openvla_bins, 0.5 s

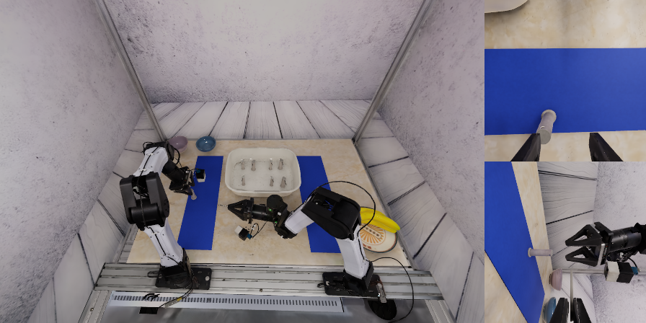R -44 185 818, -98 -12 18, -6 -67 -74, 3. L -225 118 890, 41 62 67, -4 74 -67, 40. Camera 862, -4 -65 -76

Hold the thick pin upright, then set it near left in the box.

128 128 128 128 128 128 0 121 132 146 127 133 118 118
